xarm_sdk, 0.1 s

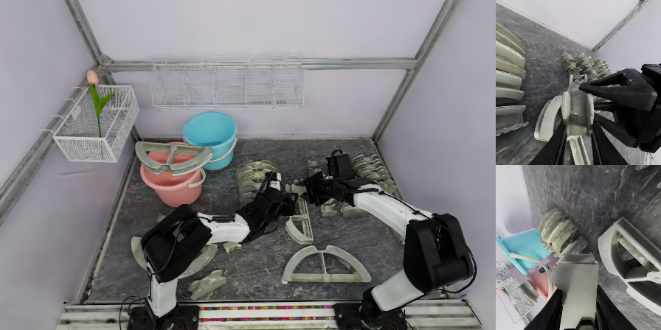R 376 -133 124, 45 56 -70, -66 -31 -68, 40. L 345 -98 125, 67 -64 -37, -32 -71 63, 29. Camera -122 62 864, 64 -1 -77, -1 -100 0
right.set_servo_cartesian([376.3, -133.2, 124.4, -135.7, 13.2, -52.0])
right.set_gripper_position(368)
left.set_servo_cartesian([344.9, -97.6, 124.9, 120.7, -42.9, 24.6])
left.set_gripper_position(273)

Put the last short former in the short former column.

right.set_servo_cartesian([377.0, -132.9, 124.6, -135.6, 13.2, -52.0])
right.set_gripper_position(622)
left.set_servo_cartesian([348.2, -102.0, 146.5, 115.6, -43.4, 28.2])
left.set_gripper_position(0)
